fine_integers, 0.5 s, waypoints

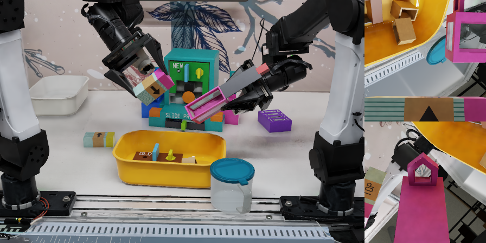R 151 -93 175, -36 89 -28, -60 -45 -66, 34. L 143 65 216, -39 -59 -71, 8 -79 61, 76. Camera -704 -27 467, 93 2 -37, 3 -100 0
15123,-9262,17493,-18960,4161,8148,3433,14255,6478,21646,24205,-671,-5327,7584

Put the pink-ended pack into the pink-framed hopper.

15184,-9443,17653,-16703,8898,12160,2260,11620,-1152,25647,24151,89,-6798,6494
